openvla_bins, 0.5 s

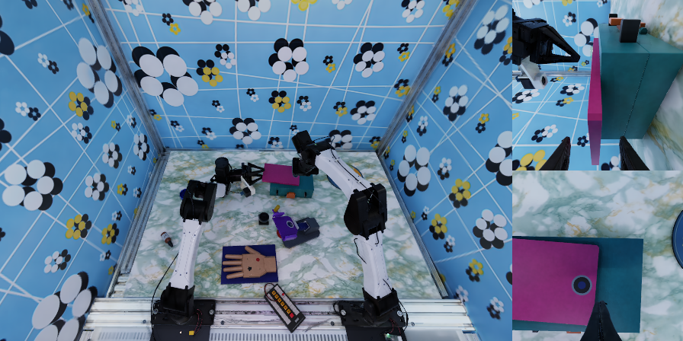R 198 6 986, 4 27 96, 100 5 -5, 0. L 24 13 1043, 99 -8 7, 0 65 76, 45. Camera 883, 0 -64 -77

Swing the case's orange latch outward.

128 128 128 128 128 128 0 137 127 129 128 128 128 129
